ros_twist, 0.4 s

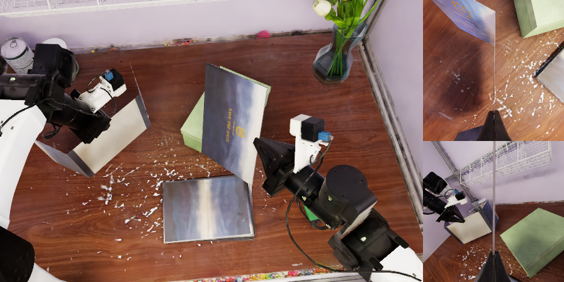R 288 -83 282, 75 65 -12, 56 -72 -42, 2. L 376 249 191, 25 -24 -94, -68 -73 0, 1. Camera 9 -6 874, 43 2 -90, 1 -100 -2

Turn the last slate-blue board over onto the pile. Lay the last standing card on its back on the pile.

right_twist: {linear: {x: -0.087, y: 0.047, z: -0.015}, angular: {x: -0.62, y: -0.36, z: 0.00}}
right_gripper: {position: 0.000}
left_twist: {linear: {x: 0.001, y: 0.000, z: 0.000}, angular: {x: 0.00, y: 0.00, z: 0.00}}
left_gripper: {position: 0.000}
